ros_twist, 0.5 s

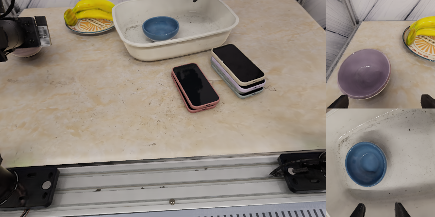R 457 -81 155, 34 27 -90, -3 -95 -30, 34. L 383 352 110, 88 20 -44, 18 -98 -8, 87. Camera -155 14 410, 65 -2 -76, -5 -100 -2

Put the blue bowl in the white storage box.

finished: true
